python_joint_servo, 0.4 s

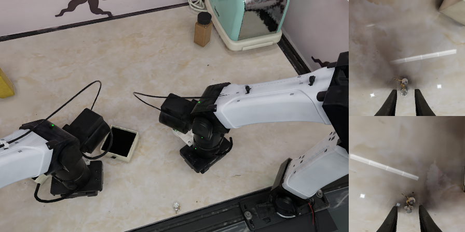R joints 46 84 41 -48 0 22, 147 -158 15, -2 -2 -100, 38 -93 1, 30. L joints -48 89 49 -49 1 -37, 160 124 22, 0 0 -100, -20 -98 0, 27. Camera -107 -4 700, 50 -16 -85, -29 -96 0
right.servo_j([0.804, 1.459, 0.713, -0.843, -0.002, 0.387])
right.gripper.move(0.030)
left.servo_j([-0.840, 1.556, 0.848, -0.859, 0.012, -0.647])
left.gripper.move(0.027)

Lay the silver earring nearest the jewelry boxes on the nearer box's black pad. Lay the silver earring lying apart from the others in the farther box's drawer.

right.servo_j([0.800, 1.471, 0.712, -0.821, -0.004, 0.406])
right.gripper.move(0.025)
left.servo_j([-0.836, 1.565, 0.821, -0.826, 0.018, -0.652])
left.gripper.move(0.023)
